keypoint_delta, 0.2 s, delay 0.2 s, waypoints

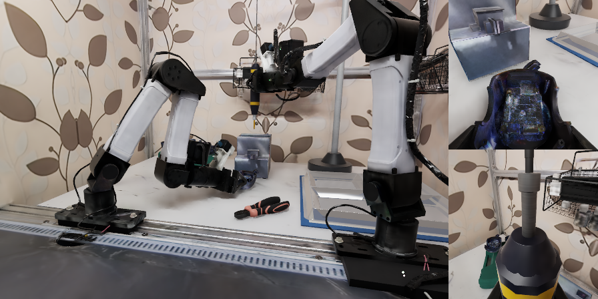R 98 -51 942, -50 2 87, 87 1 50, 31. L 32 252 839, 69 27 68, 70 0 -71, 76. Camera 287, 0 18 98, 100 0 0

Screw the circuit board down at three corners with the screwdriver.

R500520520511500506489500494 L500500500492500508508500492
